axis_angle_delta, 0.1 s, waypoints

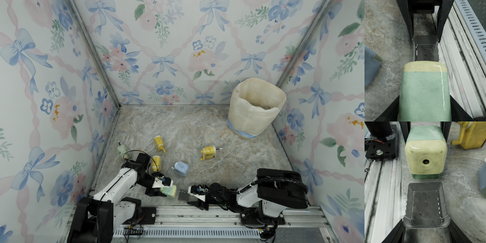R 82 34 23, 16 85 -51, 98 -19 -1, 53. L 107 161 62, -14 -70 -70, -98 19 1, 54. Camera -123 75 882, 63 0 -78, 0 -100 0

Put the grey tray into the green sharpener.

right position: 0.3 0.5 0.4; rotation: 0.68 -0.28 -0.68 1.2; gripper: 3.9
left position: 0.0 0.1 0.0; rotation: 0.21 -0.97 -0.16 0.2; gripper: 4.0
